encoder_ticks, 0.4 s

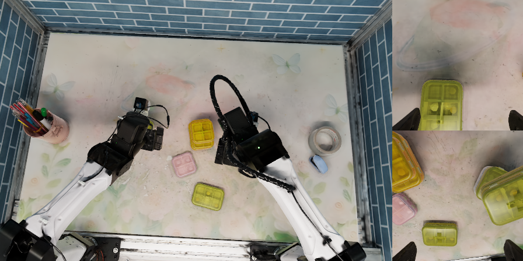R joints 31 99 93 -80 3 41, 285 -143 168, 7 0 -100, -17 -99 -1, 88. L joints -27 94 60 -21 -8 -16, 378 137 98, 57 -13 -81, -17 -98 3, 88. Camera 174 -27 948, 23 1 -97, 5 -100 0
2403,3177,3106,1136,2081,2510,88,1742,3115,2733,1807,1956,1869,88

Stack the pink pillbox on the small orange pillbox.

2502,3242,3117,1202,2092,2477,89,1791,3082,2599,1951,1974,1935,89
